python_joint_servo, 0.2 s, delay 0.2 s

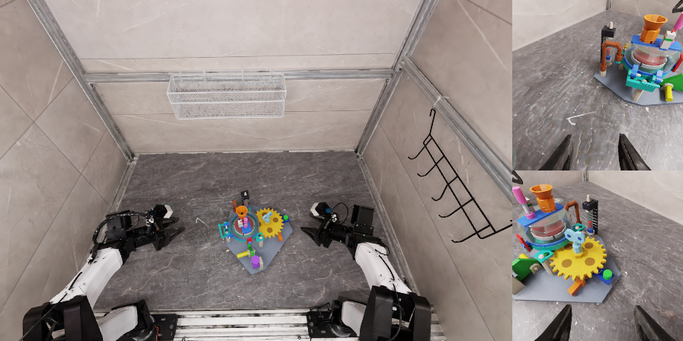R joints -14 68 30 -12 -57 -46, 284 -232 136, 54 73 -42, 80 -59 0, 59. L joints 12 67 29 -13 55 44, 283 221 137, 53 -73 -43, -81 -59 1, 40. Camera -104 -50 896, 64 0 -77, -2 -100 -1
right.servo_j([-0.252, 1.187, 0.520, -0.213, -0.994, -0.802])
right.gripper.move(0.059)
left.servo_j([0.213, 1.165, 0.511, -0.229, 0.961, 0.773])
left.gripper.move(0.040)

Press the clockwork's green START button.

finish()
